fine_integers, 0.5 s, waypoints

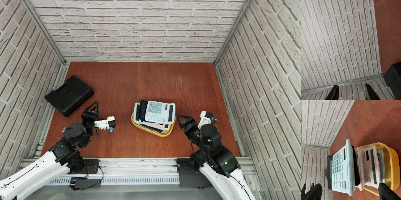R 169 -216 212, 81 42 -41, -18 -49 -85, 79. L 241 195 235, 98 -16 -8, -5 21 -98, 34. Camera -122 -48 911, 50 -2 -86, -1 -100 2
16945,-21557,21150,-19802,7564,-9065,7910,24052,19462,23546,-10171,14745,-11445,3414

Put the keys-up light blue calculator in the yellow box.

done
